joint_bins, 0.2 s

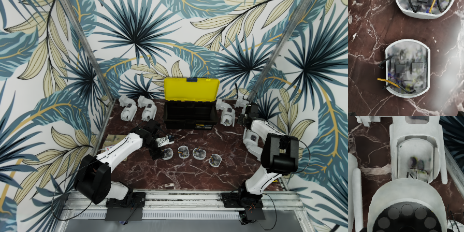R joints -10 99 65 -13 15 9, 447 -425 113, 59 -36 -72, -44 -89 9, 61. L joints -28 81 56 -49 13 43, 240 135 103, 12 -33 -94, -95 -31 -1, 85. Camera -125 58 884, 62 0 -79, 0 -100 0

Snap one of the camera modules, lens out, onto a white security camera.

127 131 131 127 127 126 143 128 128 128 128 128 128 241
